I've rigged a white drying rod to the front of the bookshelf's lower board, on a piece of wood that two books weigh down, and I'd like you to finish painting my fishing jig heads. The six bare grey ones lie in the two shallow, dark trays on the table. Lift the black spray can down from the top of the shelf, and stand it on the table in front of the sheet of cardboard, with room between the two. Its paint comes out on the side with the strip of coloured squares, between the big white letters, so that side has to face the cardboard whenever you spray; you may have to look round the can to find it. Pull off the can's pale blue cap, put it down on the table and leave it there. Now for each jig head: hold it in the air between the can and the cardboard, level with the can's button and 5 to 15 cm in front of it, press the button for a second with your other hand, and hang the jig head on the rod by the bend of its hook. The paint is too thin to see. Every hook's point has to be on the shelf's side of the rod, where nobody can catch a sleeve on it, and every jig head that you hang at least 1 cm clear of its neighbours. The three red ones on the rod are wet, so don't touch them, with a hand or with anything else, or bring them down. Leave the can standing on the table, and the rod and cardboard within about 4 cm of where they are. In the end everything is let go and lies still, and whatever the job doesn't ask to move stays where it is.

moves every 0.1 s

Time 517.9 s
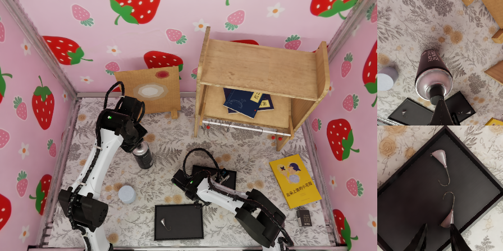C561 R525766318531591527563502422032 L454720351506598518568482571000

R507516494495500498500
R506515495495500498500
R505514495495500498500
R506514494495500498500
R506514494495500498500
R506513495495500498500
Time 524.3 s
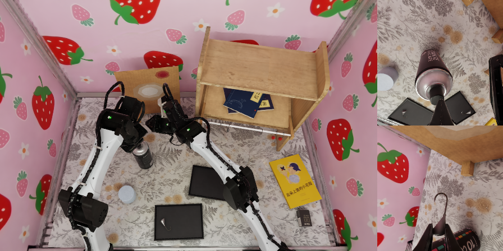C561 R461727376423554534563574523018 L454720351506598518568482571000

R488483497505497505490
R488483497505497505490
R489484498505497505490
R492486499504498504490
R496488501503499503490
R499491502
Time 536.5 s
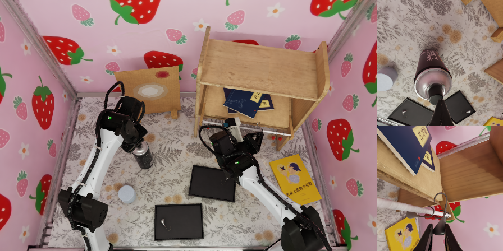C561 R568707353575521563537408487018 L455720351507598519569482570000

R500501498
R500502499
R500502499
R500502500
hold
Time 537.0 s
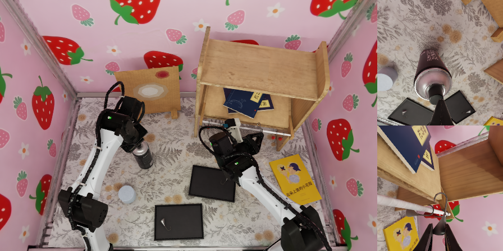C561 R568707353575520563535407487018 L455720351507598519569482570000

hold
hold
R499503501
R498505502
R497508503501500500490
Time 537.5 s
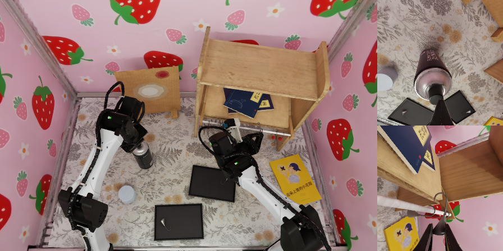C561 R568708353575520563535407487018 L455720351507598519569482570000

R496510504
R495510504
R495509504500500500490
R497506503
R499502501
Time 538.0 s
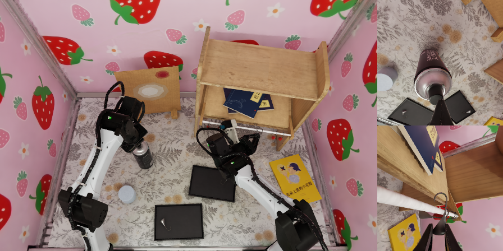C561 R566712354575520563534407489018 L455720351507598519569482570000

hold
R500498500
R500498500
R501499497
R501500494
R501500494
R501500493
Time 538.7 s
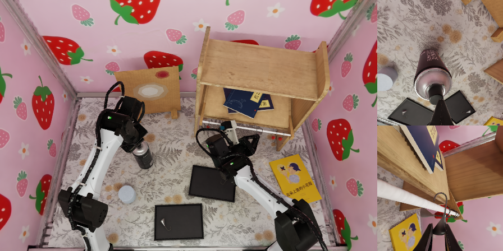C561 R566713354576519563534407487018 L455720351507598519569482570000

R502500491
R502501489
R502500491
R502500493
R502499495
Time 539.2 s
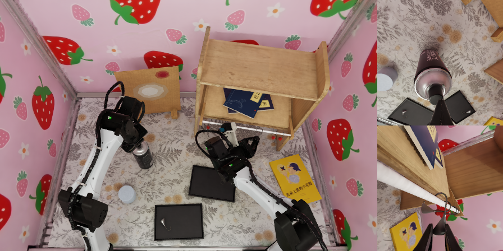C561 R566713352576518562534407485018 L455720351507598519569482570000

R503499495
R503498495
R502498496
R501498497
R500498499
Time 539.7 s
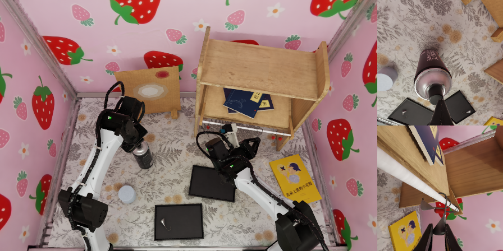C561 R567714351576519562533407487018 L455720351507598519569482570000

R500498500
R500498501
hold
hold
hold
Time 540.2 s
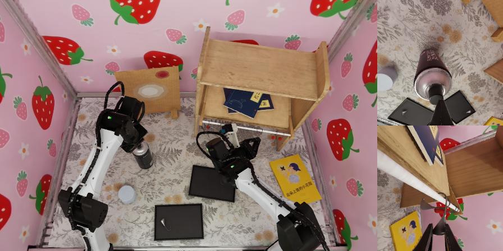C561 R567713351575520563535407488018 L455720351507598519569482570000

R498499501
R496499501
R493499502
R491499503
R491499504
R493501504
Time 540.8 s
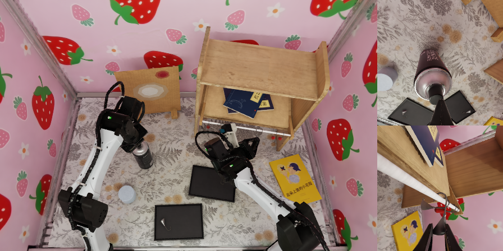C561 R566713350575521563536408487018 L455720351507598519569482570000

R495501503
R496501503
R496501503
R496501503
R496501503
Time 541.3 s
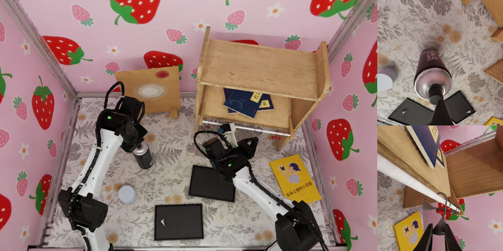C561 R564713351575521563537408487018 L455720351507598519569482570000

hold
hold
R501498499
R501498500
hold
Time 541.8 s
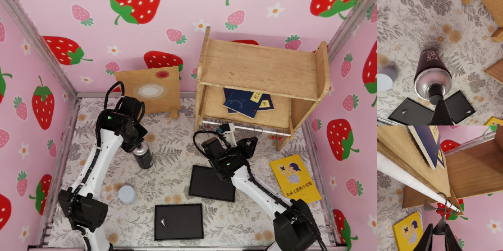C561 R564713351575520563535407487018 L455720351507598519569482570000

hold
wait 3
R501500500500500500528
R501501499500501500528
R500501491500501500522
R499502484499502500500
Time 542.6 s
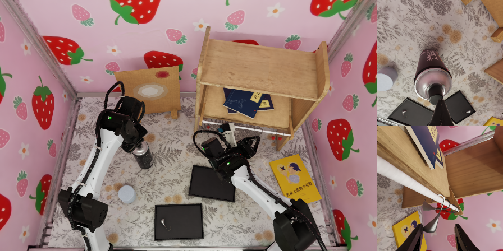C561 R564713351576520562535407486044 L455720351507598519569482570000

R495502475
R493503470
R488507469496499499500
R486511469493497498500
R487517475488493496500
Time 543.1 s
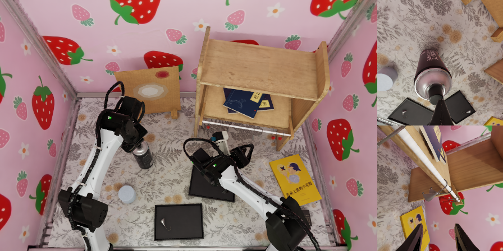C561 R556713342573521565536408488044 L455720351507598519569482570000

R489522481482490494500
R494526487478487494500
R495525491476485495500
R495520495477482497500
R491518499477480497500
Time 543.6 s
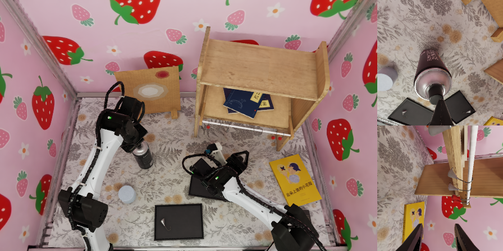C561 R554721338565530570527405516044 L455720351507598519569482570000

R491521501477478497500
R490522503477477497500
R491524502477477497488
R492523501477477497488
R492523500477476498493
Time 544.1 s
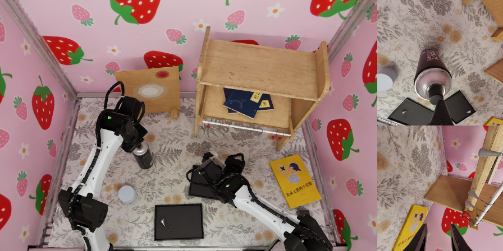C561 R552728339550546574514412545033 L455720351507598519569482570000

R492524498477476498500
R492525496477476499500
R491525495477476499500
R491526493477476499500
R491526491477475498500
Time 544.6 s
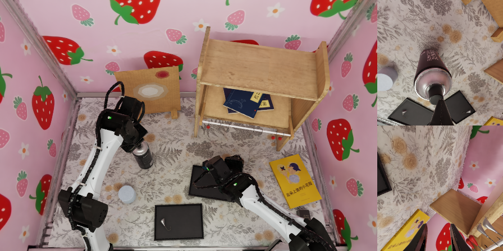C561 R550735339535563570497426568033 L455720351507598519569482570000

R491525489477475498500
R492525487476476498500
R492524486476476498500
R492523486475476497500
R491522488476476497500
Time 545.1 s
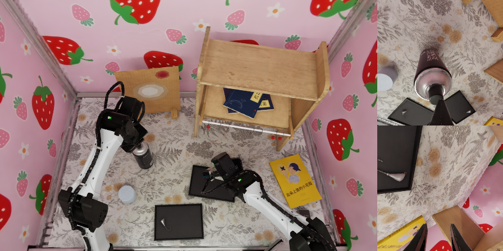C561 R548741337522577560475445580033 L455720351507598519569482570000

R490522489475476497500
R491524488475476496500
R492523487474476496500
R493522486474476497500
R494521485474476497500
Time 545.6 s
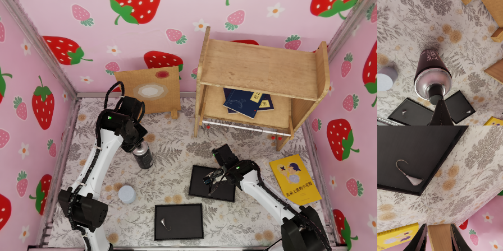C561 R546747337516589544452468582033 L455720351507598519569482570000

R495521484474476498500
R495521482474476498500
R496522482473476499500
R496521481474476500500
R497517481478482501500
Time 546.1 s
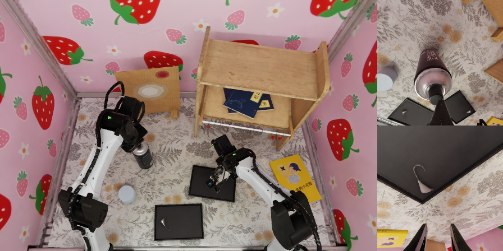C561 R545753338512596526432489572033 L455720351507598519569482570000

R498515481482486502500
R498513482484489503500
R499514484485491503500
R500515485486492503500
R500515485486493503500
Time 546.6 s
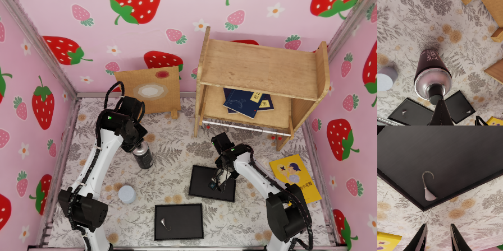C561 R544757337510598517424497565033 L455720351507598519569482570000

R499513485487493503500
R499510486489495503500
R499507486490497503500
R500505485491498503500
R500505486491499503500
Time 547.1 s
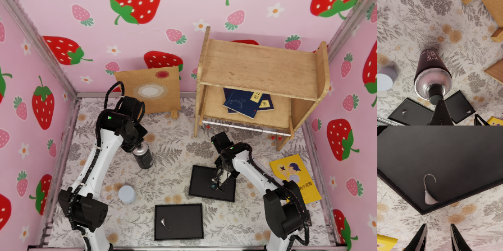C561 R544758337510599514421499561033 L455720351507598519569482570000

R500505485491499503500
R500505485491499503500
R500504487493499503500
R500503491495500502500
R500502494497500501500
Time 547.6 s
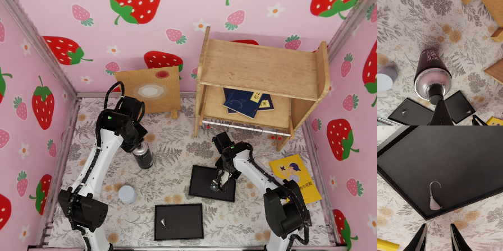C561 R544759334507599508421501561033 L455720351507598519569482570000

R501502496
R501502498
R501502499
R501502499
R501502499
R501502499
hold
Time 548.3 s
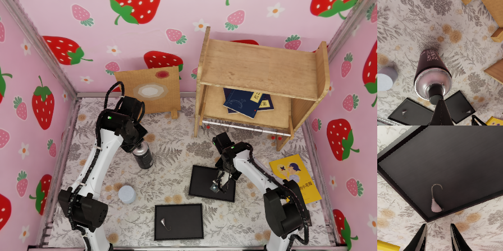C561 R544759333507600506421502561033 L455720351507598519569482570000

hold
hold
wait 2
R502504506504504498500
R503508509507509497500
R504514509508511496500
